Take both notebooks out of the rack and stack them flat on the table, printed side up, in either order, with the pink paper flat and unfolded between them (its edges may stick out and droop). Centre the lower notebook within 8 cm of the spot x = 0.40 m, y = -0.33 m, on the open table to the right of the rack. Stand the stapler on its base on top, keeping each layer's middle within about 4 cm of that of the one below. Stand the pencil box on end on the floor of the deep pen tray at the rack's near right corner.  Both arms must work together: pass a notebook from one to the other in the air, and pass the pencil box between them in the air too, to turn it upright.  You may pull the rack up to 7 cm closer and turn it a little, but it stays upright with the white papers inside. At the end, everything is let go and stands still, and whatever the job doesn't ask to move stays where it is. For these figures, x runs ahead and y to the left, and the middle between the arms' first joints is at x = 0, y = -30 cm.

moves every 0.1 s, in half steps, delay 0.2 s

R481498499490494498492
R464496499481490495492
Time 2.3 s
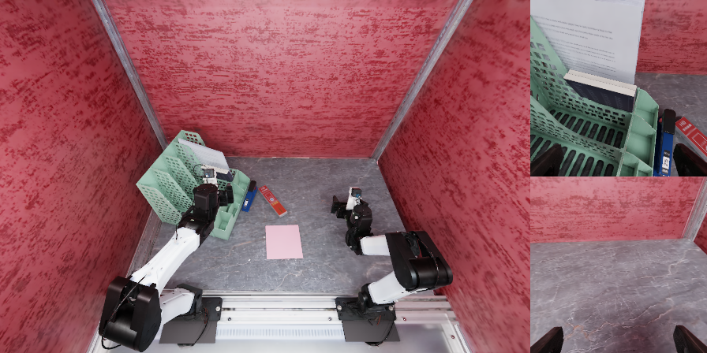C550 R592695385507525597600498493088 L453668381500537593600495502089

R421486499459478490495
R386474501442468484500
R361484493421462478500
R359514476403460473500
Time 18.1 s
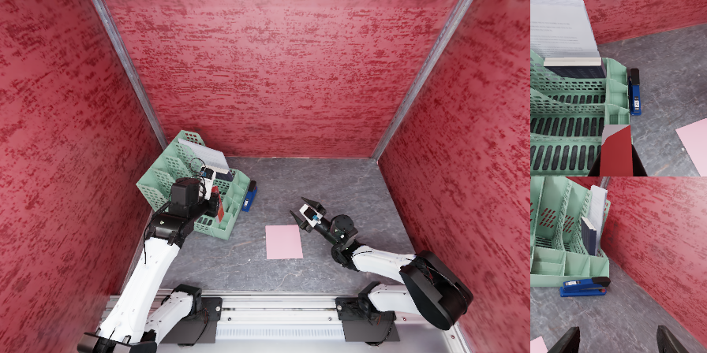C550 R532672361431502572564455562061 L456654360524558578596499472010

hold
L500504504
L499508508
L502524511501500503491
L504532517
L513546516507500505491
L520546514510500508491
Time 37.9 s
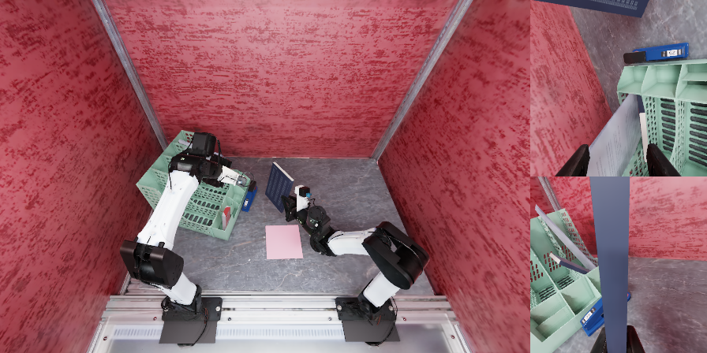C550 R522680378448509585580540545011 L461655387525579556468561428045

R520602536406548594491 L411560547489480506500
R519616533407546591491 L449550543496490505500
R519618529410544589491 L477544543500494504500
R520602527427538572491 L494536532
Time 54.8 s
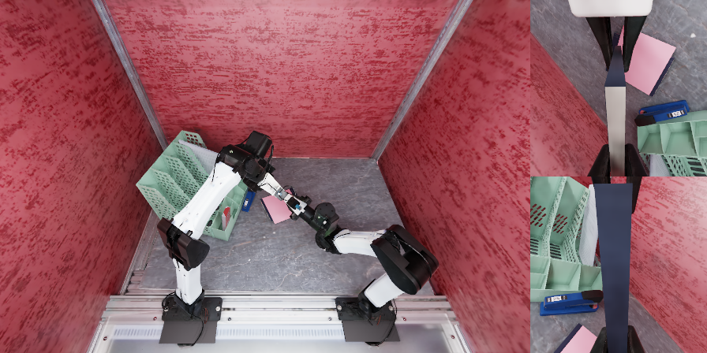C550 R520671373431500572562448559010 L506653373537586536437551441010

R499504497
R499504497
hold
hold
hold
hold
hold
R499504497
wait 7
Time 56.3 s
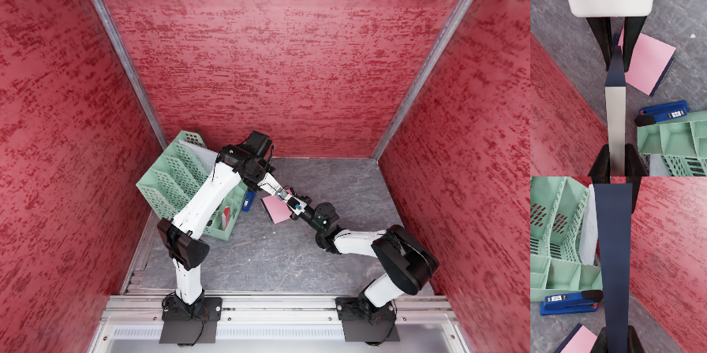C550 R520671373431500572562448559010 L506653373537586536437551441010

L498502499499500502536
L499502497500500500536
L498500499498500499526
R501480503505502510491
R503474503506502513491
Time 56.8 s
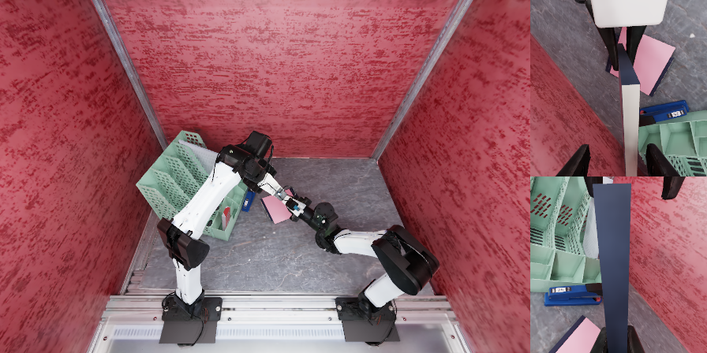C550 R520675373430506571558446561010 L506653373537586536437551442045

R503474503506502513491
R503476503504502512491 L495492496498498499492
R502482501503500510491 L490484492498498499492
R501492503498504512491 L481486495493484495495
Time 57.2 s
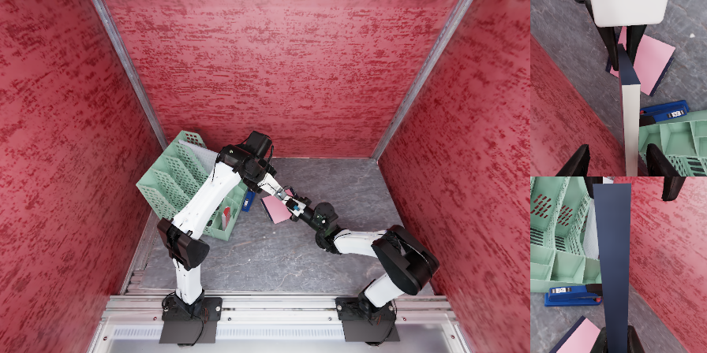C550 R520673373430503571559446560010 L506653373537586535437551442042

R501500503490506515491 L472492500489470489500
R503514508470514533491 L464524516479442481500
R508524512452524552491 L459548527473420475500
R512532518436532572491 L459562540472402468500
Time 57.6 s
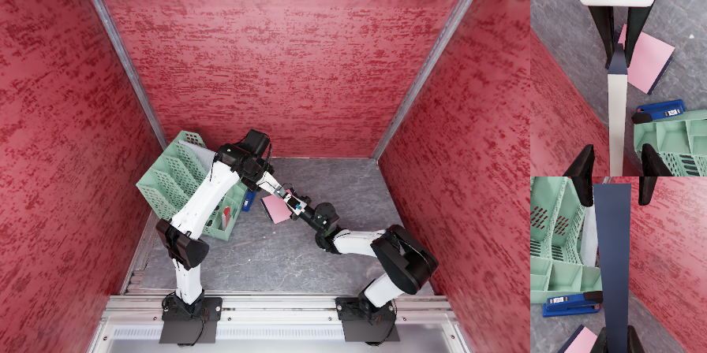C550 R520671373431499572564454561010 L503653374535587535445550433038

R525522529425544589491 L453570550470390467500
R540508541421556600491 L444576556470382467500
R554496553418568606491 L428584554467376470500
R566494566417578609491 L410600549462370470500
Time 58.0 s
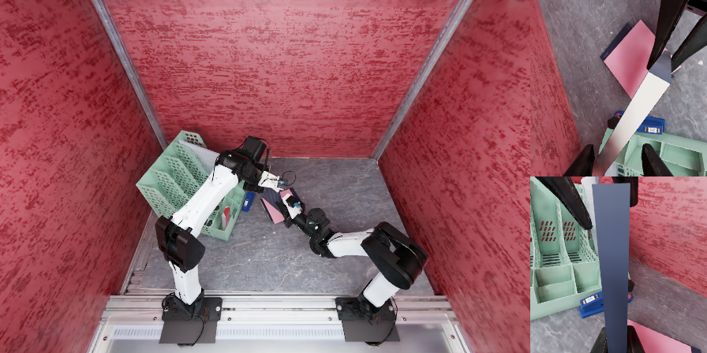C550 R514682369432510573573498568011 L503662381538584538487546412038

R569492572419584610491 L405610540462370470500
R545524550416568607491 L432596542475376465500
R535562533410556600491 L451584550485380460500
R529588524409550598491 L458580552490384460500
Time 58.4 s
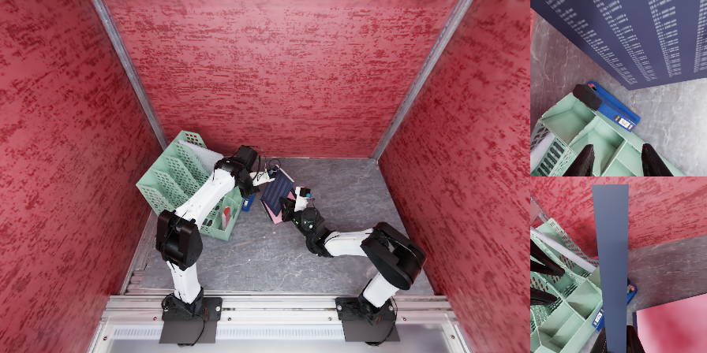C550 R521683378455514588575560529011 L488682386522590536546523414038

R524604520408548593491 L461586551491388462500
R523610518418542580491 L471580542493406469500
R520602514429536567491 L481572531495424474500
R512582507451524543491 L489544524500448483500
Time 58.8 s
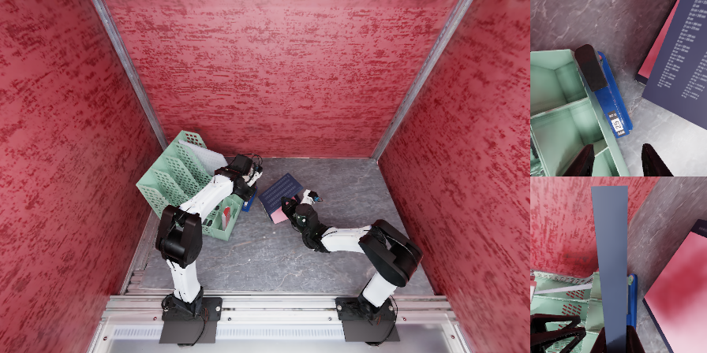C550 R524695380463532587538591483010 L481695390517591539585506448038

R505566504468514526491 L492524521504464491500
R501542503482508512491 L493510519504478495500
R502526505492504505491 L492510514504486500500
R505514504492502499527 L492512510502490501500
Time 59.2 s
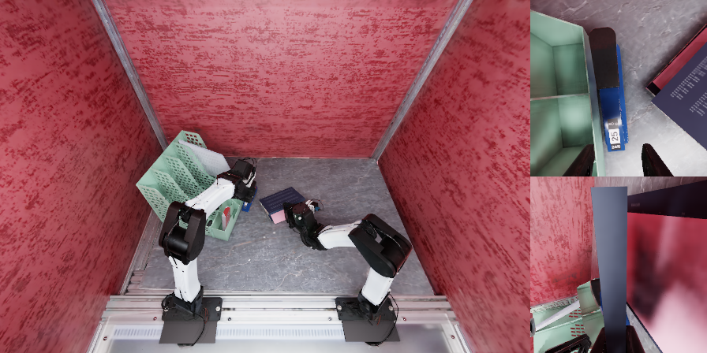C550 R525707380464543583518590461010 L481699392517590541594498465038

R506516500488500493527 L490512509503492503500
R509528493475500486521 L489512506501494503500
R513540488465500480500 L489512506500494504500
R517546485462500477500 L490512505500496504500
